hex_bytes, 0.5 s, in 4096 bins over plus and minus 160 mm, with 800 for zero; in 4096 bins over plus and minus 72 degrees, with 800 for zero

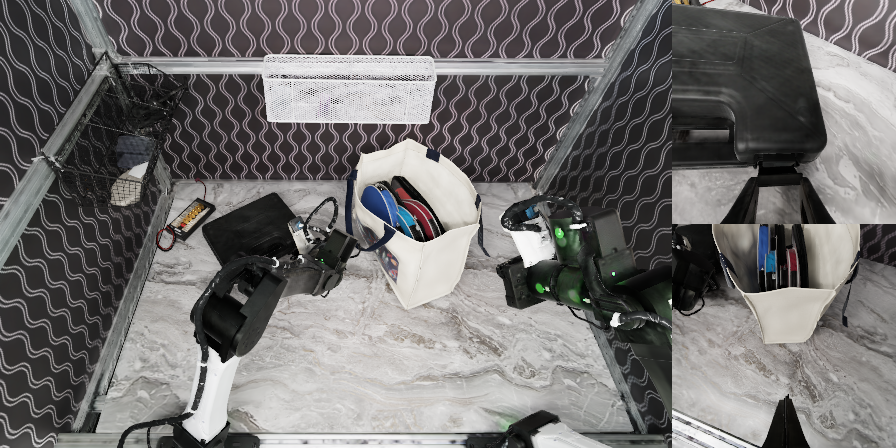R 284 556 343, -22 76 61, 94 0 34, 0. L -78 836 582, -38 53 75, 85 -11 51, 31. Camera 888, 1 78 62, 100 -1 0

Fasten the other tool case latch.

800800800800800800FE69938697E98054FA785C6F
